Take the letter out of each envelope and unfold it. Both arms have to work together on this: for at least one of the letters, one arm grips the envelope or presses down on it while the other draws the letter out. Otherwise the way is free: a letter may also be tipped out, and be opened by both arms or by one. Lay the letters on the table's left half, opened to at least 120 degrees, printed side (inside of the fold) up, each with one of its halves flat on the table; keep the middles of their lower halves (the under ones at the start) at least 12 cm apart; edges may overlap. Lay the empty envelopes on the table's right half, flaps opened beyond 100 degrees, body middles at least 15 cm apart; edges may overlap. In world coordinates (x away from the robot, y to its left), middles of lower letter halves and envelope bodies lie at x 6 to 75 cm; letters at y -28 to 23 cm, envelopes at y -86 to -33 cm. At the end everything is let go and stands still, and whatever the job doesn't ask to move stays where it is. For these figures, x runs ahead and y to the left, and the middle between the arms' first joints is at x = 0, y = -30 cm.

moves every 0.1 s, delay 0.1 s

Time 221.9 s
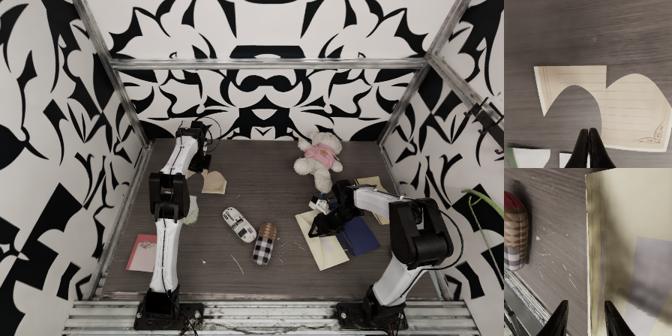C551 R559716350447583483579556525032 L449709418493599516599509490000

R498502498 L528526492492497499500
R498502498 L517527492493497500500
R498502498 L509523495495496500500
R498502498 L505520498496497500500
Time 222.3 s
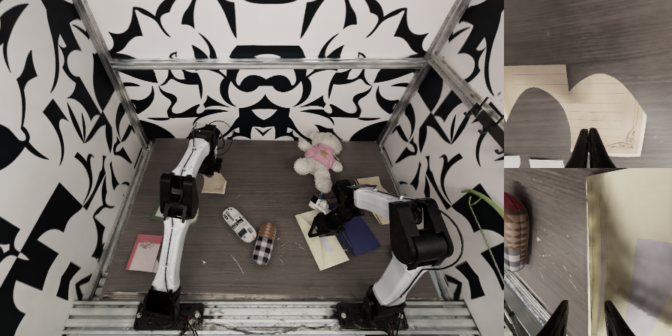C551 R559716350447583484579556525032 L459715416494599511599507489000

R499502498 L504521499496497500500
R500502499 L503520499497498500500
L501518498497498500500
L501516499
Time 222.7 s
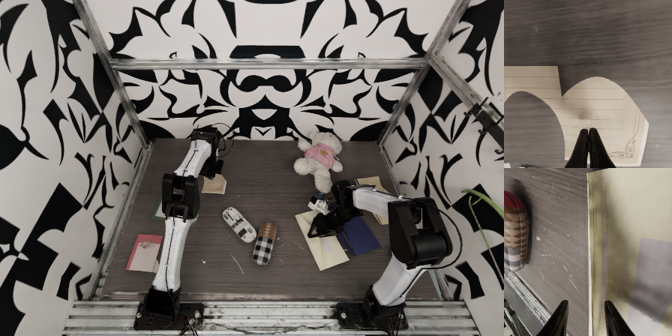C551 R558716350446583483579556524032 L459718416494599509599506491000

L500518499
L500521499
L500520498
L501514500
